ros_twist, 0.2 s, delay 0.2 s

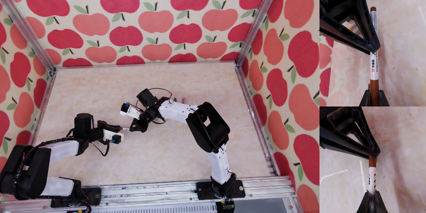R 283 73 65, -12 68 -72, 91 -21 -36, 9. L 290 143 58, 47 -70 -54, -68 10 -72, 13. Camera -137 -44 913, 53 -2 -84, -5 -100 -1

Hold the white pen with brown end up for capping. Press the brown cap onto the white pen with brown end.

right_twist: {linear: {x: -0.011, y: 0.000, z: 0.003}, angular: {x: 0.01, y: 0.01, z: 0.00}}
right_gripper: {position: 0.000}
left_twist: {linear: {x: -0.002, y: 0.001, z: 0.004}, angular: {x: -0.03, y: -0.03, z: -0.03}}
left_gripper: {position: 0.000}
